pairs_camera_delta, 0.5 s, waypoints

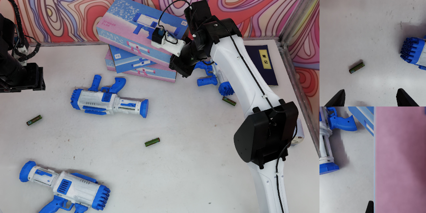R 40 -126 807, -46 18 87, 42 -82 39, 2. L -373 -54 755, -3 30 95, 99 -8 6, 65. Camera 795, 2 -49 -87

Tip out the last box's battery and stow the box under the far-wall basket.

R: position x=+0 y=+3 z=+4 rotation rx=+1.2 ry=+1.0 rz=-0.5 grip=+15 | L: position x=+0 y=+0 z=+0 rotation rx=-0.1 ry=+0.0 rz=+0.0 grip=+1
